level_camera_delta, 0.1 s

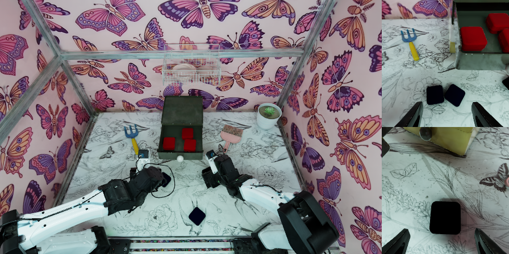R 88 833 413, -32 75 58, 88 0 48, 82. L -172 712 367, 2 58 81, 100 0 -3, 60. Camera 907, -1 77 64, 100 1 0

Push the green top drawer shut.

R500500506504504502501 L500500500500500500499
